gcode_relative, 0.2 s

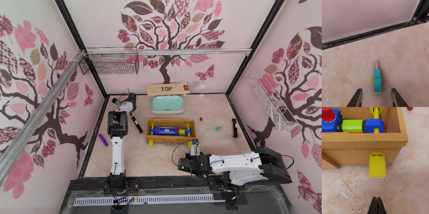R 165 -120 86, 74 -5 -67, -7 -100 0, 2. L 539 414 49, 28 78 -57, 94 -33 1, 35. Camera -128 71 888, 64 -1 -77, -2 -100 -1

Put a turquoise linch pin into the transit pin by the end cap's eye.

T1 G91 G1 X0.0 Y0.0 Z0.0 A0.0 B0.0 C0.0 S1.1
T2 G91 G1 X2.2 Y4.2 Z-7.3 A0.0 B0.0 C0.0 S35.9
